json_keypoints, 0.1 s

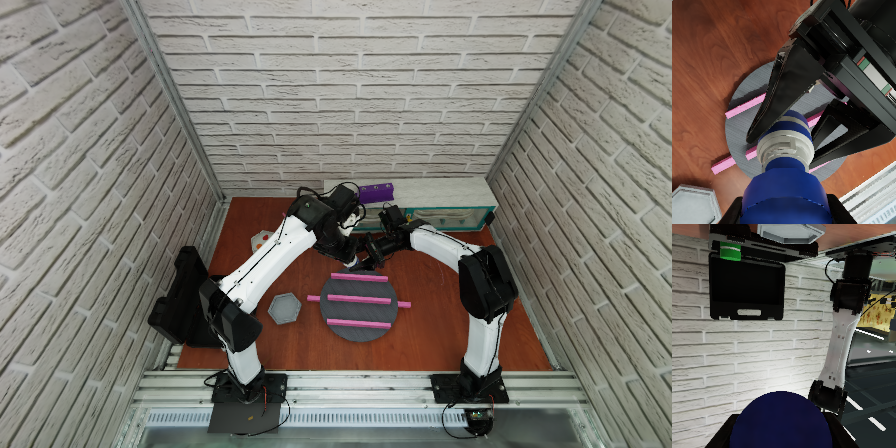R 300 24 187, -36 92 -16, -92 -38 -11, 44. L 284 44 246, 19 -29 -94, -49 -86 16, 44. Camera -117 65 879, 63 0 -78, 0 -100 0
{"right": {"points": [342.7, -86.5, 206.6, 329.3, 35.9, 190.2, 270.5, 11.8, 183.5]}, "left": {"points": [261.1, 78.9, 358.2, 268.2, 16.8, 250.8, 299.8, 71.9, 240.3]}}

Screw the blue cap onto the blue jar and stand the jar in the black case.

{"right": {"points": [342.5, -86.5, 206.8, 327.0, 34.9, 190.1, 272.6, 12.8, 183.8]}, "left": {"points": [258.3, 78.5, 364.2, 274.1, 17.8, 258.5, 299.6, 63.0, 249.6]}}
